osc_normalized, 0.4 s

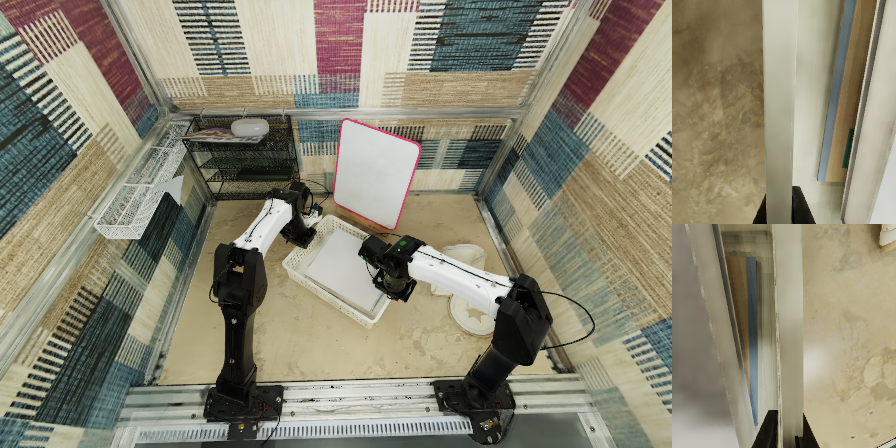R 248 -109 113, 14 -12 -98, -59 -80 1, 11. L 427 157 107, 9 -14 -99, -58 -81 6, 9. Camera -111 59 880, 63 -1 -78, -3 -100 -1

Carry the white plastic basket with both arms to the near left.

[-0.001, 0.002, -0.001, 0.000, 0.000, 0.000, 1.00, 0.000, 0.001, -0.001, 0.000, 0.000, 0.000, 1.00]
